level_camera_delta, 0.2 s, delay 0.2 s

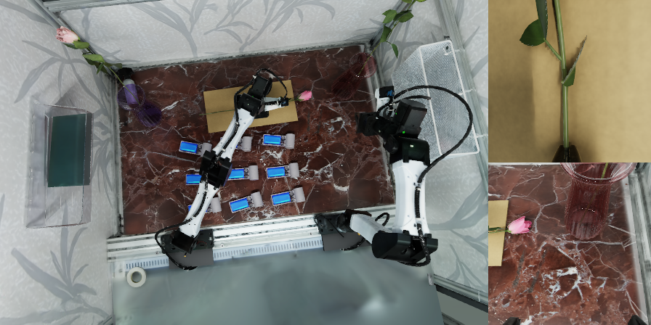R 410 857 300, -8 75 65, 99 1 12, 75. L 77 1083 416, 27 91 32, 11 30 -95, 3. Camera 1103, 0 99 16, 100 0 0

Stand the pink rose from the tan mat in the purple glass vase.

L498486498502500501497
